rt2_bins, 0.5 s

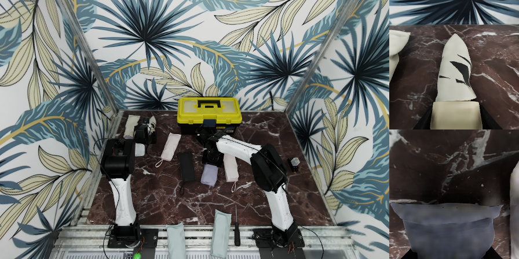R 339 -44 18, 9 -3 -100, -25 -97 1, 55. L 546 315 14, 84 1 -55, 1 -100 0, 51. Camera -110 61 881, 62 -1 -78, 0 -100 1

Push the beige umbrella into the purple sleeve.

0 130 128 166 128 128 128 216 108 120 167 128 130 118 228
